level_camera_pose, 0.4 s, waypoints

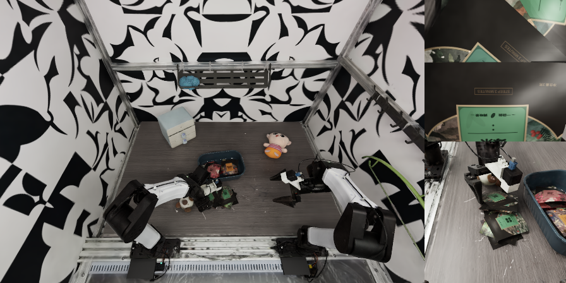R 257 698 310, -91 40 7, 7 0 100, 86. L -32 864 328, 32 94 7, 43 -8 -90, 77. Camera 883, 0 78 63, 100 0 0
R564675327409540507507500600086 L492716332532594507543492410077

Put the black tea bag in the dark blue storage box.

R564675327409540506507500600088 L495687332530595510546495411076
